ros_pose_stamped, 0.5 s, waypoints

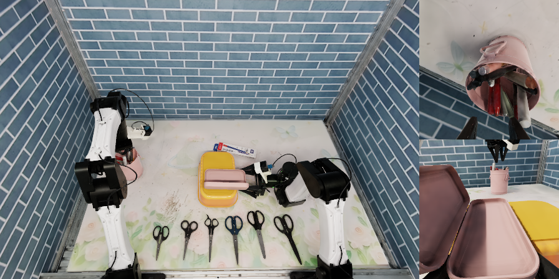R 354 -70 67, 6 100 -2, 100 -6 -2, 74. L 437 397 163, 8 18 -98, -89 -43 -15, 31. Camera -118 78 887, 64 -2 -77, -1 -100 2
right_pose: {position: {x: 0.3536, y: -0.0697, z: 0.0665}, orientation: {x: -0.524, y: -0.486, z: -0.504, w: 0.486}}
right_gripper: {position: 0.0736}
left_pose: {position: {x: 0.4365, y: 0.3972, z: 0.1630}, orientation: {x: -0.846, y: 0.524, z: 0.011, w: 0.097}}
left_gripper: {position: 0.0309}

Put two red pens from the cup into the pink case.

right_pose: {position: {x: 0.3537, y: -0.0697, z: 0.0665}, orientation: {x: -0.524, y: -0.486, z: -0.504, w: 0.485}}
right_gripper: {position: 0.0699}
left_pose: {position: {x: 0.4340, y: 0.3965, z: 0.1650}, orientation: {x: -0.845, y: 0.525, z: 0.015, w: 0.098}}
left_gripper: {position: 0.0288}
